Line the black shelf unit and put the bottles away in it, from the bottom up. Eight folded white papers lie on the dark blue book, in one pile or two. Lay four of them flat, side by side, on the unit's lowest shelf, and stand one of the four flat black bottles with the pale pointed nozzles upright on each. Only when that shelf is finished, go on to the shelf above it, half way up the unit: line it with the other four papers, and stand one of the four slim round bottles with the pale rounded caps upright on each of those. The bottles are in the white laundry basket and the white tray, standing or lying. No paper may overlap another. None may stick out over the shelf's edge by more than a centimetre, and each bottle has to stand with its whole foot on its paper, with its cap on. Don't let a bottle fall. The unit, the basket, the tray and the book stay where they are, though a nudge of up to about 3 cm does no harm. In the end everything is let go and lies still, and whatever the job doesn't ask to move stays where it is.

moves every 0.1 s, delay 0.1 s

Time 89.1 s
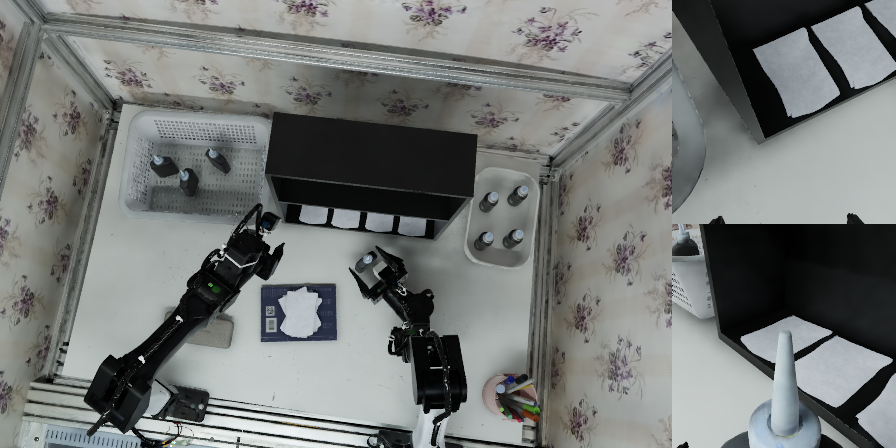C577 R510855308436510576576497565077 L456838316536572559586498449052

R498511499496501501500 L458497510499495500500
R498510499496500501500 L459497510499495500500
R497510499496500501500 L461497511499496500500
R498509499496500500500 L462497513498496500500
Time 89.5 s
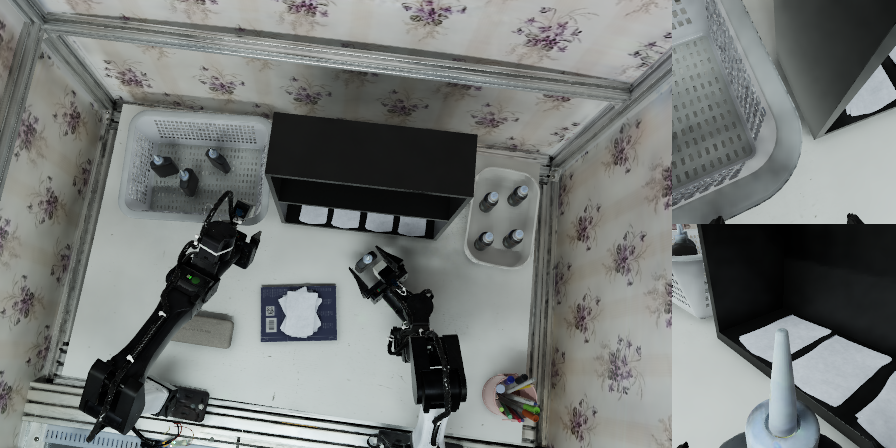C577 R510855308436510576577498564077 L443837322531572562590498457052

R498507499 L463497514499496499500
R500505500 L464495517499496499500
R500503500 L465497519500496499500
R500502500 L465500520499496499500
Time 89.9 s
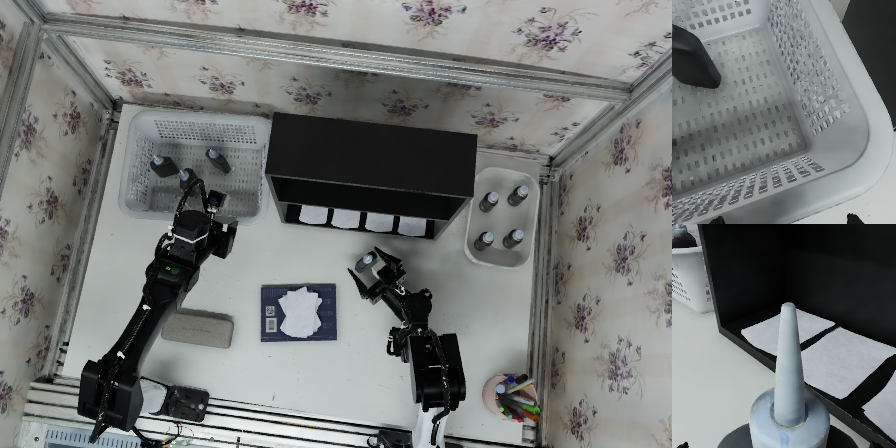C577 R510857308436512576577500564077 L431837326526573563593498463052

L465504519498496499500
L465504521499496499500
L466502522501496499500
L469503523502497500500
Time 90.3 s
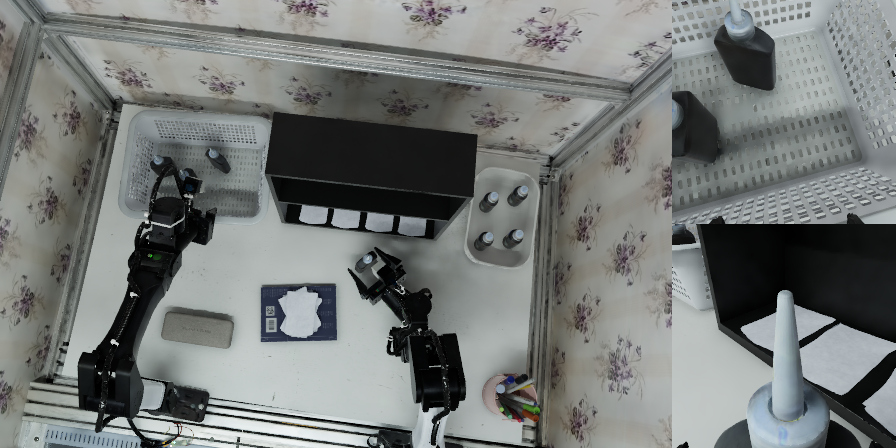C577 R510857308436513576577500564077 L417838334521574564596497472052

L473504523503498500500
L478503523504499500500
L482502520504500500500
L487499517504500500500
